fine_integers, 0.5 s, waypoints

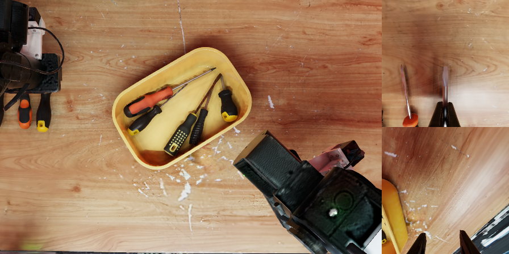R 176 -138 120, 17 0 -99, -84 -52 -14, 40. L 381 290 24, 21 1 -98, 1 -100 0, 5. Camera 159 4 757, 17 0 -99, 1 -100 0
17623,-13806,11987,-26601,14887,-2232,4002,38109,29034,2429,-31170,-184,-3380,500

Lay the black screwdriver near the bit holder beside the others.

17662,-13801,11960,-26631,14745,-2208,4014,37875,29239,1562,-31195,-75,-3230,1854
